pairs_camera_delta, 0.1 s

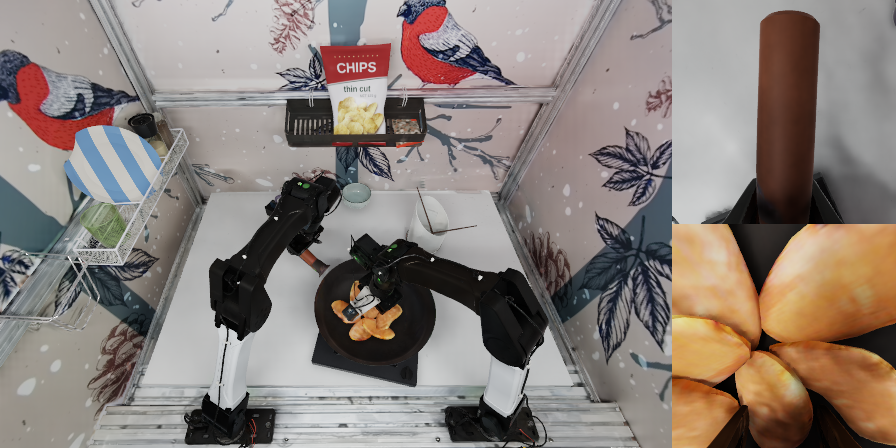R 107 211 873, -6 57 82, -62 -67 41, 46. L -108 61 866, -28 45 85, 60 -61 52, 31. Camera 884, -1 -64 -77

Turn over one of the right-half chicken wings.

R: position x=-1 y=+5 z=+10 rotation rx=+0.4 ry=-0.2 rz=+0.1 grip=-1 | L: position x=+0 y=+0 z=+0 rotation rx=+0.0 ry=+0.0 rz=-0.1 grip=-7
